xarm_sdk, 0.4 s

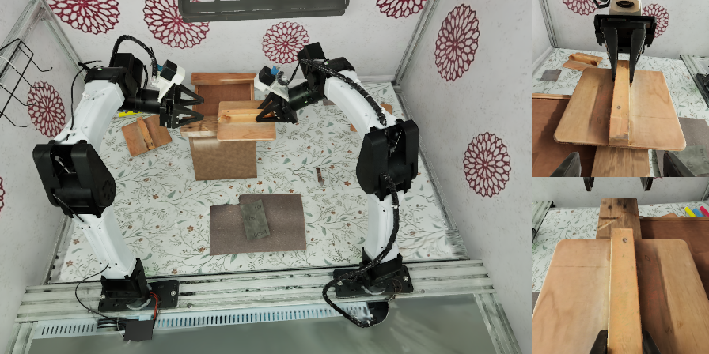R 391 -38 249, -2 88 -47, 100 -1 -6, 19. L 389 121 285, 1 -96 -29, -100 -3 6, 57. Camera -186 -29 861, 53 -2 -85, -6 -100 -2
right.set_servo_cartesian([390.7, -37.7, 248.8, -173.3, -61.7, 83.7])
right.set_gripper_position(175)
left.set_servo_cartesian([389.1, 120.5, 285.2, 168.0, -72.7, -76.6])
left.set_gripper_position(517)

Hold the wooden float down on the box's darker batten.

right.set_servo_cartesian([390.4, -38.2, 245.9, -171.8, -61.1, 82.0])
right.set_gripper_position(0)
left.set_servo_cartesian([390.7, 101.9, 276.5, 166.4, -71.9, -75.5])
left.set_gripper_position(512)
